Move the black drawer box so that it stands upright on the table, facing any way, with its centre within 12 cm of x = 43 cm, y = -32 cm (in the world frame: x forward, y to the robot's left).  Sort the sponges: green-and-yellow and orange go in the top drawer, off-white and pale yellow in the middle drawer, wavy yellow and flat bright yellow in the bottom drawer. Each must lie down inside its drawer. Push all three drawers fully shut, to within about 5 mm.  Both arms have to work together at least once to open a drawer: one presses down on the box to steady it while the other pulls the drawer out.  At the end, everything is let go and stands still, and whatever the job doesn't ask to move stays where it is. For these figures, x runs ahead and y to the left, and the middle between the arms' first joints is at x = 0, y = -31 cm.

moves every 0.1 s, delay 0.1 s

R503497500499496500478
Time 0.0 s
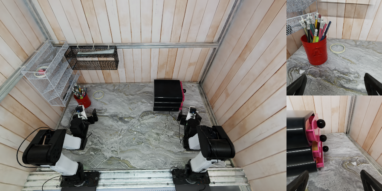C550 R575696375524518595597499475094 L404693378488518598599495513095

R505495500498492500478
R507491500498488499466
R503490501498485499477
R500491505496478499460
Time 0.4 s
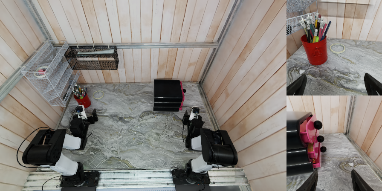C550 R580694374520518596598499480050 L404693378488518598599495513095

R499491507495473499460
R495491512494469498474
R487494515493466498493
R480498518492464499500
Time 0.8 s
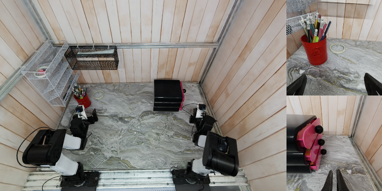C550 R584688378499521598600496501008 L404693378488518598599495513095

R479503518491465500500
R481507517490466500500
R482507515490466500500
R483506513491469501500
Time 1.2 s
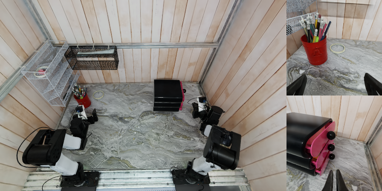C550 R582686387470527592594494532008 L404693378488518598599495513095

R484506510491471501500
R485508506491474502500
R487508504491476502500
R489507502492478503500
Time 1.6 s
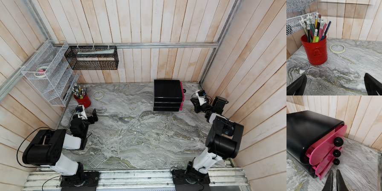C550 R580685394450532580583494555008 L404693378488518598599495513095

R489507501492480503500
R490507496493485503500
R490507494493487504500
R490506495494487504500
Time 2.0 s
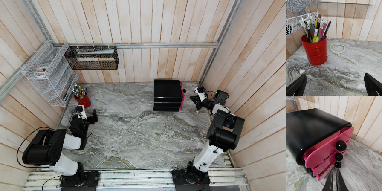C550 R579685396439536571574495567008 L404693378488518598599495513095

R492504498495488504500
R492503499495488504492
R491503497494488504492
R491502497495489505500
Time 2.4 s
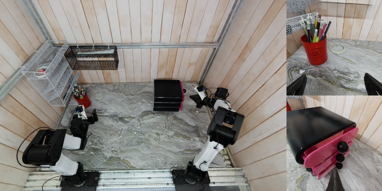C550 R579685399433538564568495574000 L404693378488518598599495513095

R491503494495492505500
R491504491495494506500
R492503492496496506500
R494501495497497505500
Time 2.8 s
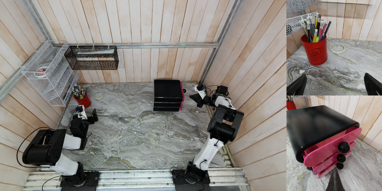C550 R579685398430539560564497577000 L404693378488518598599495513095

R494501496497497505500
R495500496497498505500
R496501497498498504500
R497500497498499503500
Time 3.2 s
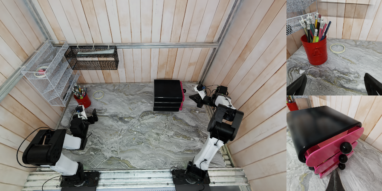C550 R578686398428538558563500578000 L404693378488518598599495513095

R498500499
hold
hold
hold
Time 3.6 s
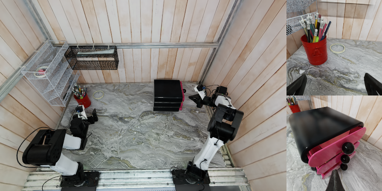C550 R578685397427538557562501578000 L404693378488518598599495513095

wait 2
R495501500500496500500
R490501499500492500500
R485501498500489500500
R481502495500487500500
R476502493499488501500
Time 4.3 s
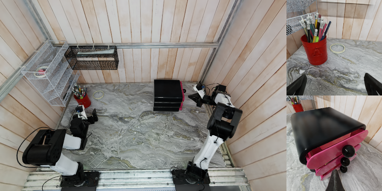C550 R575685399423538552556500583000 L404693378488518598599495513095

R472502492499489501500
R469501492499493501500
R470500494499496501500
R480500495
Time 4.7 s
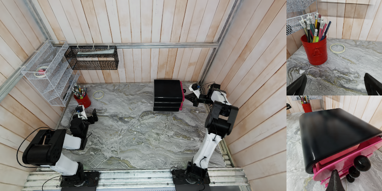C550 R567688398418538544548501588000 L404693378488518598599495513095

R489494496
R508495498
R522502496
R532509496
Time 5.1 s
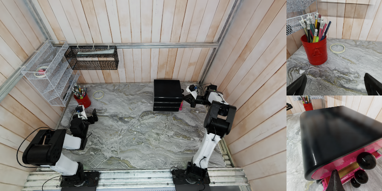C550 R566688398418538543547501588000 L404693378488518598599495513095

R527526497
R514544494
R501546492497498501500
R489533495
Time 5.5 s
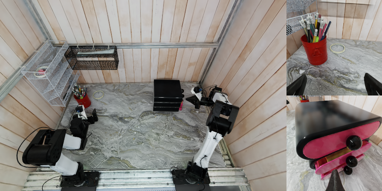C550 R574696397419538545548501587000 L404693378488518598599495513095

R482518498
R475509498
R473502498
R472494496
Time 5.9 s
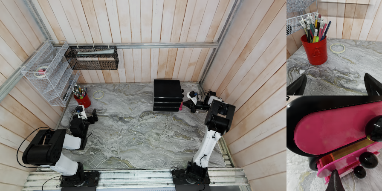C550 R567703396417537542546504589000 L404693378488518598599495513095

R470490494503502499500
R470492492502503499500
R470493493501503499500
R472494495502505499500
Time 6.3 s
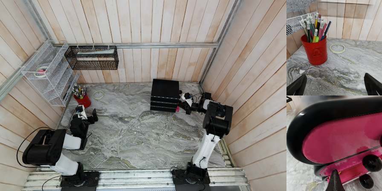C550 R557702392418537543547503588000 L404693378488518598599495513095

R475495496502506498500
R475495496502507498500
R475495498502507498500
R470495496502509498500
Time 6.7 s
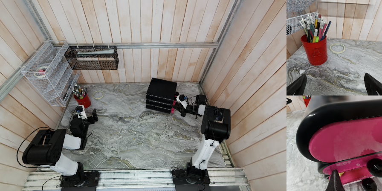C550 R548702388419537546551504586000 L404693378488518598599495513095

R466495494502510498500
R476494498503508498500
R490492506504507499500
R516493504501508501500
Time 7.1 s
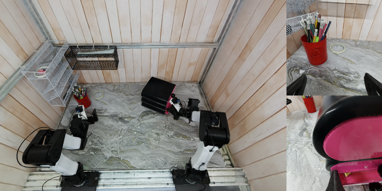C550 R538702384421538548554506584000 L404693378488518598599495513095

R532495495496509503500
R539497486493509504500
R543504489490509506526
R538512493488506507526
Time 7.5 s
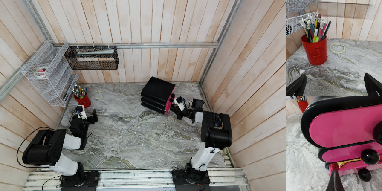C550 R549701383425538554562513577009 L404693378488518598599495513095

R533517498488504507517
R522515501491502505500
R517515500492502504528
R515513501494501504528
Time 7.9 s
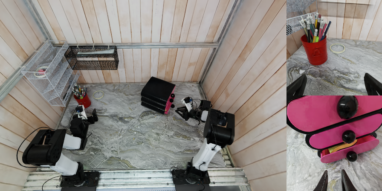C550 R558705383425539554565525572040 L404693378488518598599495513095

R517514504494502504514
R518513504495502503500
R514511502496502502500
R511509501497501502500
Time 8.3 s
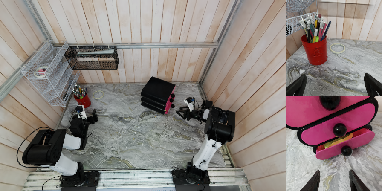C550 R562708385425539553565531569053 L404693378488518598599495513095

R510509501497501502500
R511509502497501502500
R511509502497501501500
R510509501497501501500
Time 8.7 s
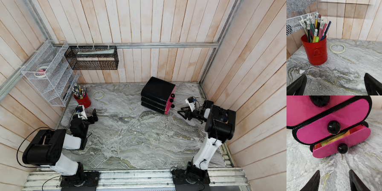C550 R564709386424539553565534568053 L404694378488518598599495513095

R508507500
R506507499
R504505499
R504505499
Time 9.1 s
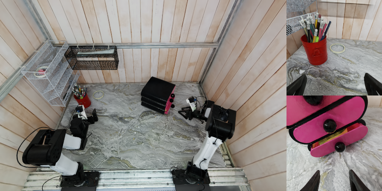C550 R565710386424539552565536567053 L404694378488518598599495513095

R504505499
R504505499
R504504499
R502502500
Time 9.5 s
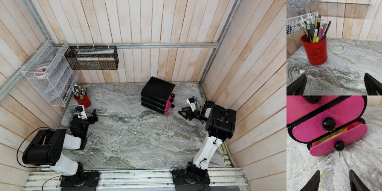C550 R566711386424540552565536567053 L404694378488518598599495513095

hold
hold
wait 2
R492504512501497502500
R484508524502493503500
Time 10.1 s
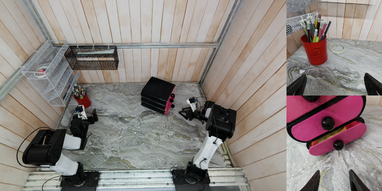C550 R566711386424539552565536567053 L404694378488518598599495513095

R483510526502492503500
R475508525502492503500
R472505523502493503500
R472503521502495503494
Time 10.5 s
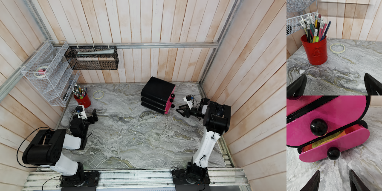C550 R561715395419536546558536573053 L404694378488518598599495513095

R472502519501498502494
R481500511
R491499507
R497501503
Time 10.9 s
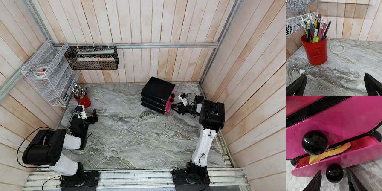C550 R554715400417534545555535576048 L404694378488518598599495513095

R499503501
R498503499498501500470 L508492499498503501500
R498504499498501500470 L516484498496506502500
R498504498498501500485 L521476497495508503500
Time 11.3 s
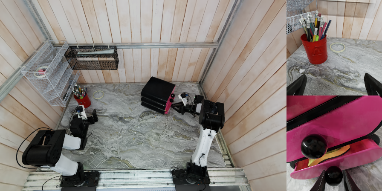C550 R554715400417533545555536575031 L405693377489520597599496512095

R499504499498501499488 L526473499494510503500
R490504502498501499488 L529479499490511504500
R481504505498501499488 L530484497487512504500
R475504502498502499490 L533485496486513505500
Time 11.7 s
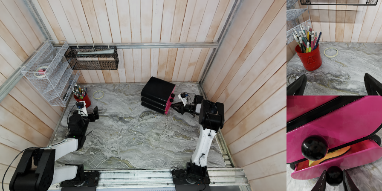C550 R552715401417532546555536575031 L413681377498521598600498502095

R474504496498503499490 L534483495486514505500
R476504491498503498490 L537484496485515505500
R476504490498503498490 L539483497485515505500
R477504492498502498490 L533487497487513505500
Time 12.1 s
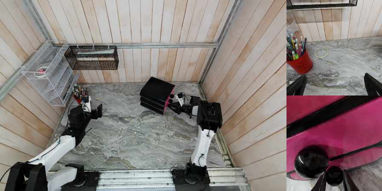C550 R547715400419532549558536573031 L424673377511531594599502488095

R472504489498502498490 L535491500487513505491
R468503486498502498490 L537495503487514506491
R464504484498503498490 L541495507487515506494
R462503484499502498490 L542497510488515505489
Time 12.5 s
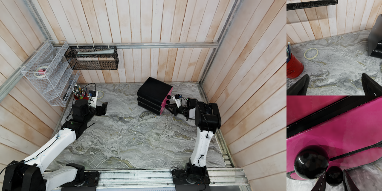C550 R540714398421533552562536570031 L435669379522542588596504474086

R463503484499503499490 L543499512489514505490
R465503484499503499490 L544501514489514505495
R474504487 L532501509492511504500
R471504486498502499490 L531499509493511503492
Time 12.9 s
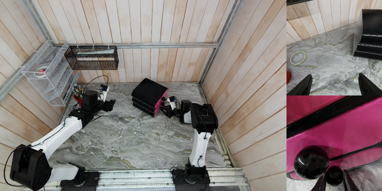C550 R530714394424532556564536567031 L448669384531552579592505461077

R466504484498503499490 L533498511492511503492
R467504483498502498490 L534497512494511503495
R461504481498502498490 L537498512493512503493
R458504479498503498490 L538500511492513504493
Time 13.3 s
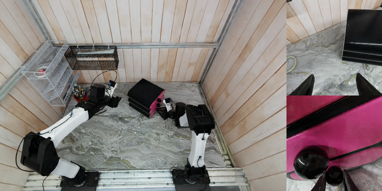C550 R522714391426533559568536564031 L457669388537559572588504452067

R468504482498502499490 L530498509493511503500
R466504481498502499490 L531500508493511503493
R463504480498503499490 L532502507492512503493
R470503483498502498490 L528500506494510502500
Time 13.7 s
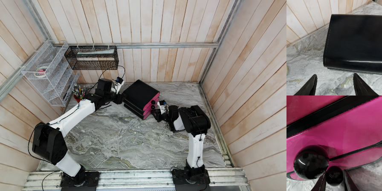C550 R512715387430532564571536560031 L466669393542564564582503444057

R468504481498502498490 L529502505493510502495
R467504481498501498490 L528503504492510503495
R467504481498502498490 L533500509492511503492
R466504481498501498490 L534502508492512503494
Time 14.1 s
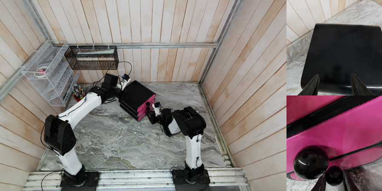C550 R503715384433533567574536556031 L475668398546568557577502437051

R475504484 L524505500493510503500
R485504488 L513514495494507502500
R493504492499498498490 L506519492496504502500
R495504493499497498490 L505521494497503501500
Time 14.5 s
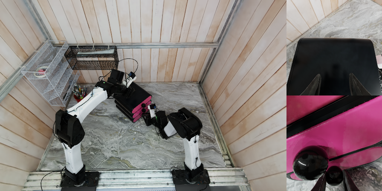C550 R498715382435533568575537555031 L480670399548571551573500432048

R495504493499497498490 L505517496498502501500
R495504493499497498490 L506511498
R495504493499497498490 L507507500502502499500
R496504494499497498490 L507510500
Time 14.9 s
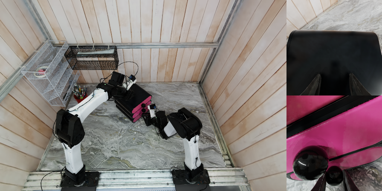C550 R498715381435533568576537554031 L480676398547574549573499432048

R496504494499497498490 L506505500
R497504494499497498490 L506506499
R497504495499497498490 L505509497
R497504495499497498490 L504512496
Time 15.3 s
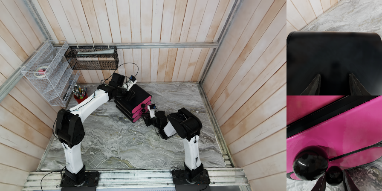C550 R498715381435533568576536554031 L480676399548572551573500432048

R497503495499497499490 L503513495
R497502496 L502513494497502501500
R497502496 L501513493496502502500
R498502496 L501513492496501502500
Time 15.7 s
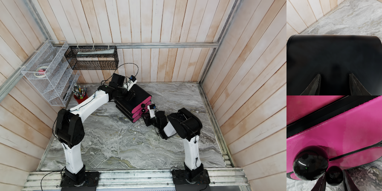C550 R498715381435534568576536554031 L481676400549570552573500431048

R498502496 L501513492496501502500
R498502496 L501513492496501502500
R498502496 L500513492496501502500
R498502496 L500513492496501502500
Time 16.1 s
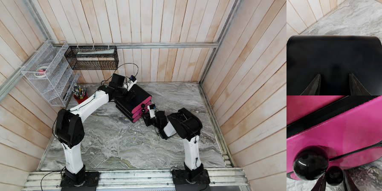C550 R498715381435534568576536554031 L481676400550569553572500431048

R498502497 L500513492495501503500
R498502497 L500512493495501503500
R498502497 L500512493495501503500
R498502497 L500511494496501502500
R498502497 L500511494496501502500
R498502497 L500511494496501502500
R498502497 L500511494496501502500
R498502497 L500511494496501502500
R498502497 L500511494496501502500
R498502497 L500510494496501502500
R498502497 L500511494496501502500
R498502497 L500511494496501502500
R498502497 L500510494496501502500
R505502489498497498507 L500511494496501502500
R513502482497496497500 L500511494496501502500
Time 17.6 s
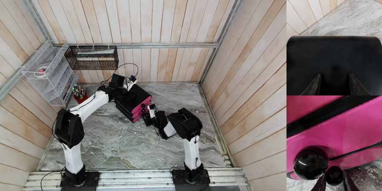C550 R498715381435534568576536554031 L481676400550569553572501431048

R523503473495495495500 L500511494496501502500
R528503470493495496500 L500511495496501502500
R523503477493497498500 L499510496496500502500
R524503477492497498500 L499510496497500502500
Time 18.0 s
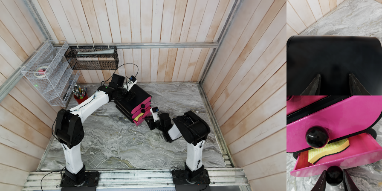C550 R506715371435541564576532557031 L481676399550569552572500431047

R526503475491497498500 L499510496497500502500
R524503478491498499500 L499510496497500502500
R526503476490499499500 L499511497497500502500
R529503476490499499500 L499510497497500502500
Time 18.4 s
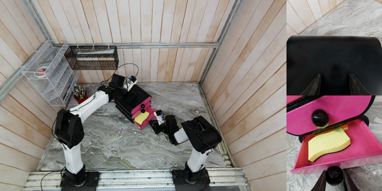C550 R512715364434547559575531559031 L481676399550569552572500431047

R526503479490500500500 L499510497497500502500
R528504477490500499500 L499510497497500502500
R530504476489501499500 L499510497497500502500
R525504481490502500500 L499510497497500502500
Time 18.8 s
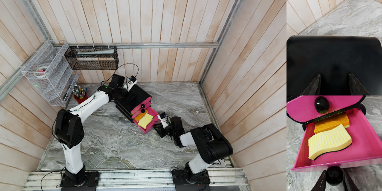C550 R520715355434553553573531561031 L481676399550569552572500431047

R522504484491503500500 L499510497497500502500
R521504487491503500500 L499510497497500502500
R518503490492504500500 L499510497497500502500
R513503495493505501500 L499510497497500502500
